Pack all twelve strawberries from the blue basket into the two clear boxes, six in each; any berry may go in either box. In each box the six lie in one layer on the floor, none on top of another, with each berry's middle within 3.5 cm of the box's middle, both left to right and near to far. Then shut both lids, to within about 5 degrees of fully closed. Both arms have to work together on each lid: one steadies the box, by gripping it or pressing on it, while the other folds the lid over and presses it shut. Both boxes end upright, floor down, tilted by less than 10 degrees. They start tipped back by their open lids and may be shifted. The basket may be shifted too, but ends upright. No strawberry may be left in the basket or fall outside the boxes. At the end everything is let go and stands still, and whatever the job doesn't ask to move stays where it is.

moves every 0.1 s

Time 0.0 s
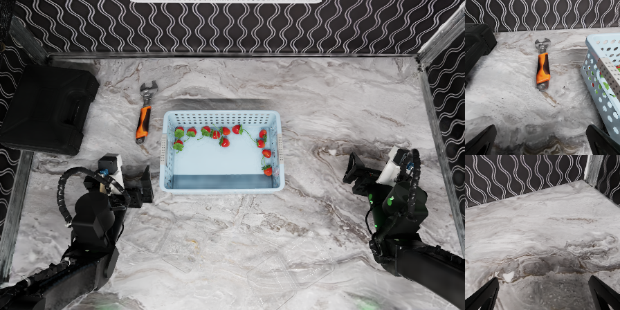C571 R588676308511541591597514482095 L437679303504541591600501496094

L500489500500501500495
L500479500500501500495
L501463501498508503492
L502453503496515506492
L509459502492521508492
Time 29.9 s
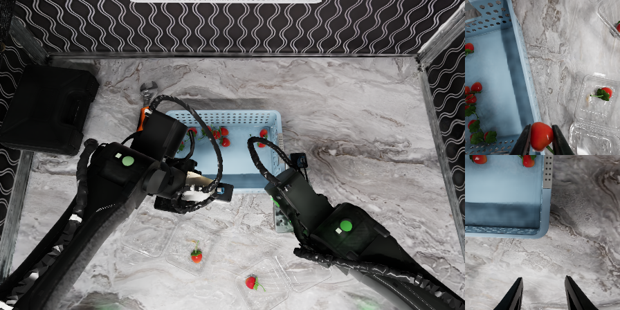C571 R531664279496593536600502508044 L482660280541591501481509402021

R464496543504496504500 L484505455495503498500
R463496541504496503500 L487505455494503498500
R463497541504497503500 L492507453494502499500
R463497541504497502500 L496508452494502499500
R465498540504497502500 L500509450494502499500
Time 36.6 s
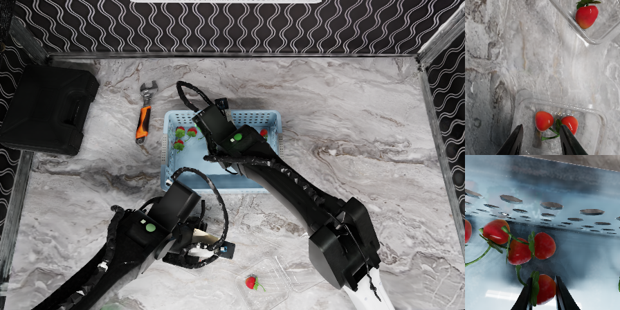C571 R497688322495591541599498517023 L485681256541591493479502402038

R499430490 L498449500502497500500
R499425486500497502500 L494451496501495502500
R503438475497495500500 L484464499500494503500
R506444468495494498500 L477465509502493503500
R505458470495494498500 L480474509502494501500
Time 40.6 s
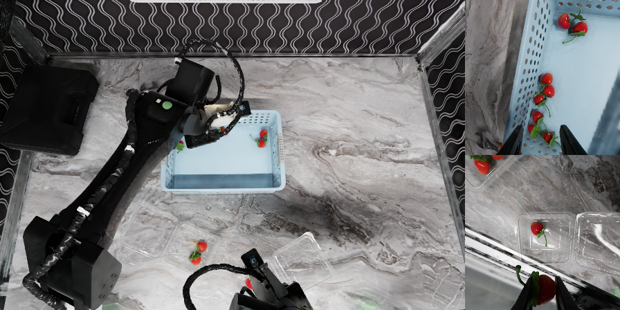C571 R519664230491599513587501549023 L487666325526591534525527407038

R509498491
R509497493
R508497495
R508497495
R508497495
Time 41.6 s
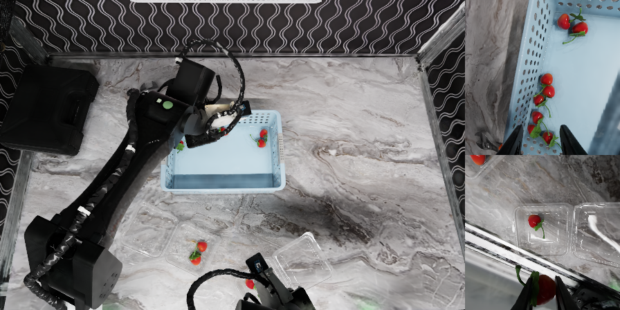C571 R521664228493599512587500549023 L487666325525591534525527407038

hold
hold
hold
R498514500 L502513501
R497527500500499501500 L503525503
R496539501 L505537505
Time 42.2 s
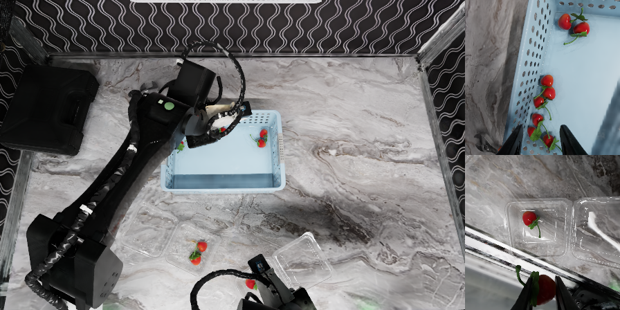C571 R523667227495599512587498549023 L488667325526590534525528407038

R491541502501498503500 L506545505
R486528504502498504500 L505532505
R485526505502499504500 L505526506
R484523505502499505500 L504520508
R488526504501499503500 L504522507
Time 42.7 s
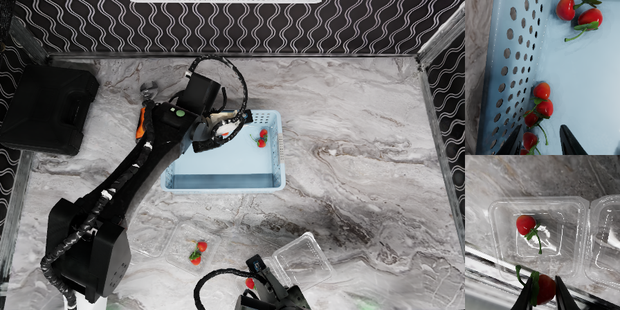C571 R523680227495599511587499549023 L490680327525591533525527407038

R490520503501499503500 L502521504
R490516503501499503500 L502520502
R490514503501499503500 L502516502
R492515503 L502515502
R494515502 L501516501
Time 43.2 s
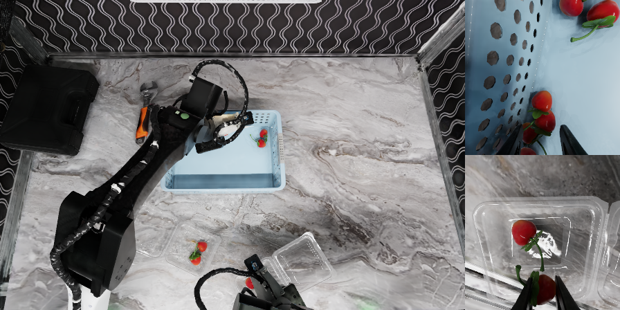C571 R522687227494599512587499549023 L491686328526591534525528407038

R494513502 L500516500
R494512502 L500515500
R494512502 L500515499
R495512502 L500514499
R495509502 L499512498
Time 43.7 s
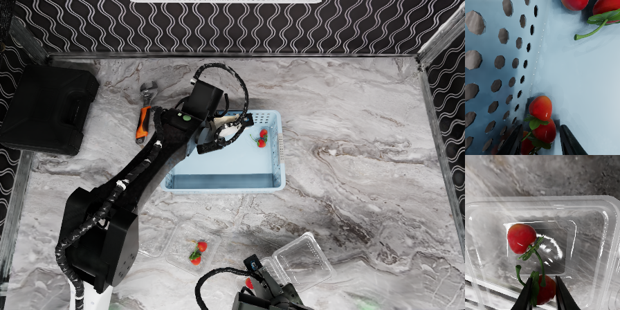C571 R522690227494599512587499549023 L491689329526591534525528407038

R495506502 L499509498
R495504502501499501514 L499508498499500500495
R496504502501499501507 L499507498499500500495
R497504502 L499507498499500500492
R498503501 L499506498499500500492
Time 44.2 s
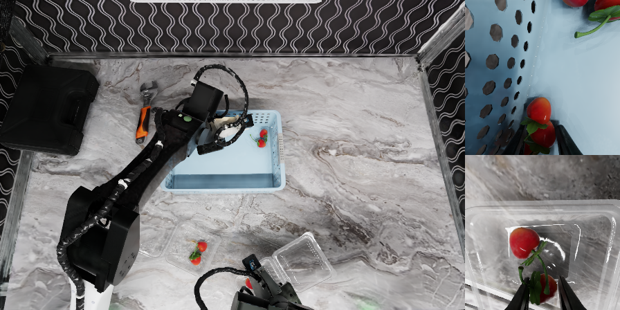C571 R521691228493599512587500549030 L491690329526591533525527407030

R499502501 L499504498499500500492
L500502499500500500492
L500500500500500500492
L500500499500500500492
L500501499499500500495
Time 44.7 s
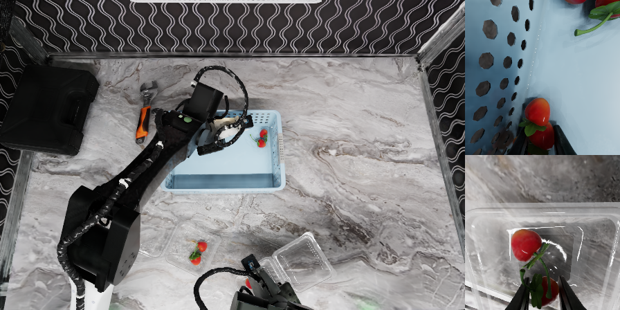C571 R521692228492599512587501550030 L491691329526591534525527407024

L500500499499500500495
L500500499499500500506
hold
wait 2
R501489500 L498490497
R501478500 L497480495
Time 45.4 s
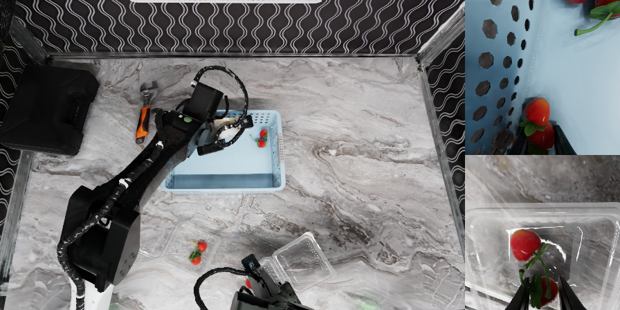C571 R521692228493599512587500550030 L491691329525591533525527407024

R500457500500500500514 L494461491
R496438501500500502514 L492442488
R497426503502502503509 L491420487500506500500
R503448501 L496425495503506498500
R511451501502504499500 L495420493502510498500
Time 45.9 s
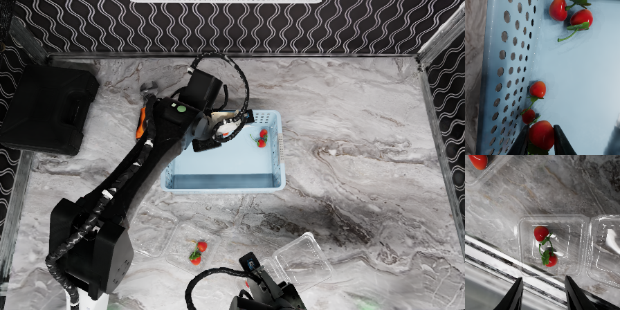C571 R518672229488598515587503550044 L490676325525592529521524405024

R513464512502506498500 L487437479498513500500
R509464526503507501500 L481446469496515501500
R505473538504507503500 L477459459495515501500
R505482545504506503500 L478465455497514500500
R503488545504503503500 L478474453498514499500
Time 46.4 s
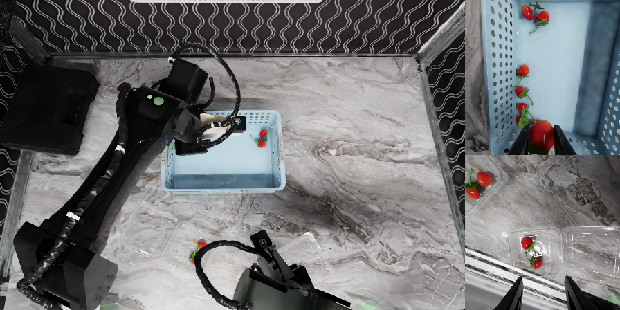C571 R521664240490598518591501542044 L484664313526595518507517402024

R499491546504502504500 L480480454499514499500
R495492548504501504500 L481484458499513499500
R492491549505501506500 L482485459500513498500
R488490550505501507500 L485486458500513498500
R487490549505501508500 L486486457500514498500
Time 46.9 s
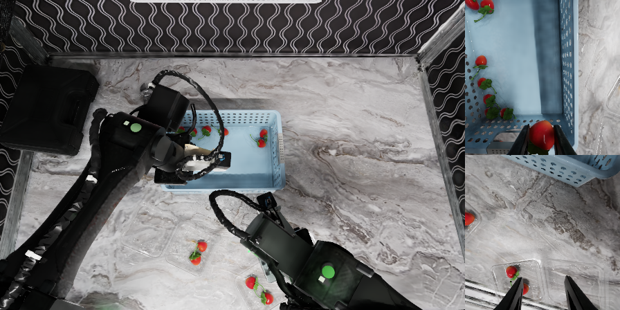C571 R523664258492597522593500537044 L477664295526596507493510401024

R485491550505501508500 L490487457500514498500
R484491550505501508500 L493489456500514498500
R482491550505502508500 L496491454499513498500
R481491550505502508500 L499492452499513498500
R480491550506502509500 L503493451499514497500
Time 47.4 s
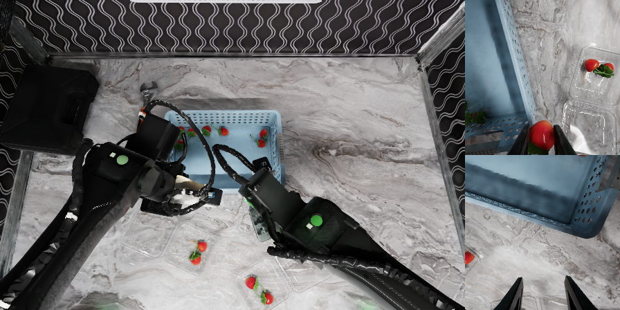C571 R520665274490596525594501533044 L473664281526597501481506402024

R479491550506503509500 L505494451498514497500
R478491549506503508500 L506495452498513498500
R477490550506503508500 L508496453498512498500
R476491550505503508500 L509497452498512498500
R477492549505504508500 L508497453497511498500
